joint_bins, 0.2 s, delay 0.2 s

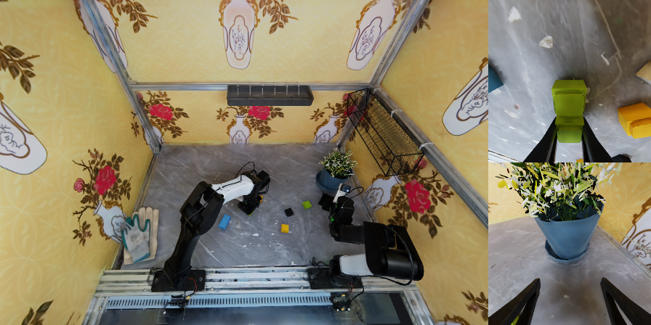R joints -9 80 10 46 9 8, 328 -381 75, 87 -29 -40, -34 -94 -6, 87. L joints -45 123 91 -58 1 -94, 286 22 22, -1 0 -100, 76 -65 -1, 31. Camera -133 58 885, 64 -1 -77, -2 -100 0

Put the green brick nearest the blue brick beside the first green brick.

131 127 148 82 119 122 209 129 129 128 129 128 129 0
